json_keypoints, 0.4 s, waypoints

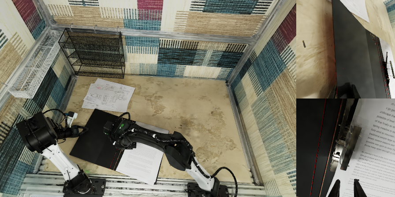R 198 113 58, 8 1 -100, 4 -100 -1, 19. L 296 375 24, 45 -75 -49, -25 -63 73, 18. Camera -110 11 967, 57 0 -82, 4 -100 3
{"right": {"points": [188.6, 111.8, 177.9, 197.3, 132.7, 58.4, 198.9, 93.8, 58.1]}, "left": {"points": [242.4, 464.4, 82.5, 291.7, 362.8, 37.8, 301.3, 386.7, 10.0]}}

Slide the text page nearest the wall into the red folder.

{"right": {"points": [226.7, 92.1, 195.0, 221.4, 132.3, 80.5, 237.2, 98.3, 74.1]}, "left": {"points": [242.3, 464.3, 82.5, 292.1, 364.0, 36.3, 300.7, 385.3, 11.5]}}
